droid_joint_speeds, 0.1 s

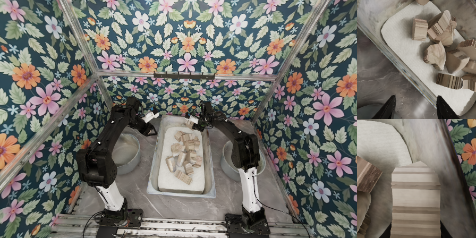R joints 21 130 116 -41 -14 -49, 526 -60 132, 42 42 -80, 90 -33 29, 38. L joints -3 100 98 -68 31 32, 377 193 237, 23 -52 -82, -70 -68 23, 50. Camera -118 34 865, 69 2 -72, 4 -100 1

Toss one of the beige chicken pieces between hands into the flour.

[0.00, -0.01, -0.03, 0.03, 0.02, 0.02, 0.61, 0.02, -0.01, -0.01, -0.02, -0.05, -0.11, 0.44]
